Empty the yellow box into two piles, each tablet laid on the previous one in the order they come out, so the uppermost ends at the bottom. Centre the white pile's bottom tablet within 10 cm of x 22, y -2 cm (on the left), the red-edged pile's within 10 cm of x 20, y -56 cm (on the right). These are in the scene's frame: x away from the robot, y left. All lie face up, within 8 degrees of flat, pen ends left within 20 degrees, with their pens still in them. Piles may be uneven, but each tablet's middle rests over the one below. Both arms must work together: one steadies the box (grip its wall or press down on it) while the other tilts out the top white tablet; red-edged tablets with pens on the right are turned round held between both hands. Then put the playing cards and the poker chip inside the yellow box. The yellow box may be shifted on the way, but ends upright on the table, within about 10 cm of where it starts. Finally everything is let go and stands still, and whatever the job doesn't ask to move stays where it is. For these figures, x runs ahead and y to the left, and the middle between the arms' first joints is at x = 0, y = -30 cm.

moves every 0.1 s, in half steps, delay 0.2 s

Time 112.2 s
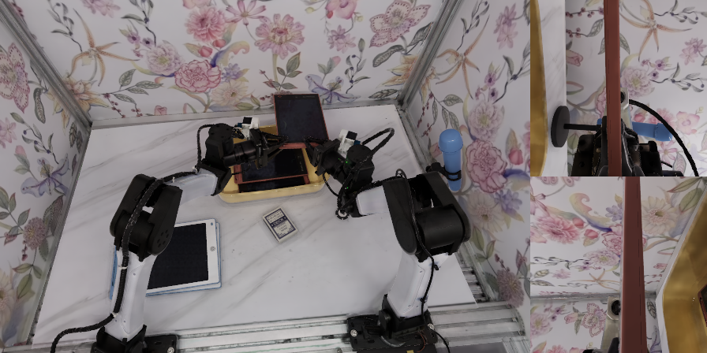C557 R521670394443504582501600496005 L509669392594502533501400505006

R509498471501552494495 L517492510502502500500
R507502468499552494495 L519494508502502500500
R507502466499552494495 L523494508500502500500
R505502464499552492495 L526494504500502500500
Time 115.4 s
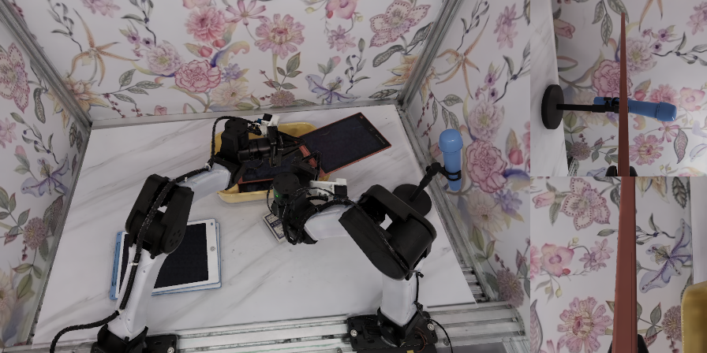C557 R528669379548502588503600496016 L520668389598502519501400504005

R502488498505500506507 L485506511
R510486497507504507500 L479508512
R512486497507506507500 L481508508
R514486495505506506500 L483508509
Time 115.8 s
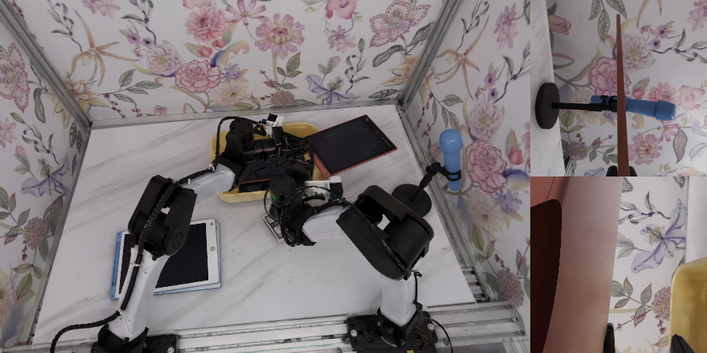C557 R524670379541503591506600494049 L523667387598501518501400503005

R514490495504506504500 L485508507
R501494468504494504500 L490508505
R487494443504482504500 L494508501
R476494428502474504500 L500508498
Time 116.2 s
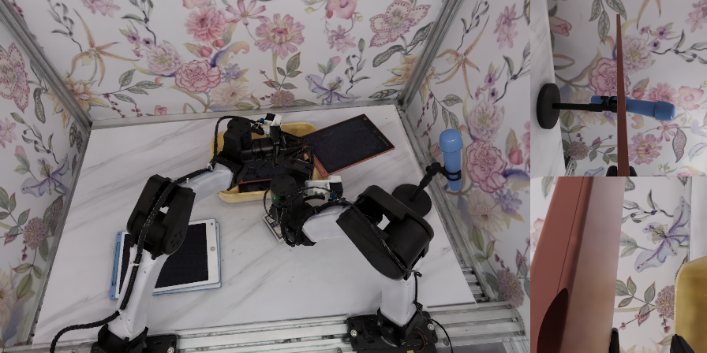C557 R524670379541502591505600495049 L521667388598501518501400503005

R464470427500466502500 L502508496
R464454433498460500500 L500506498
R476462454496470500500 L500506498
R480454470489472491500
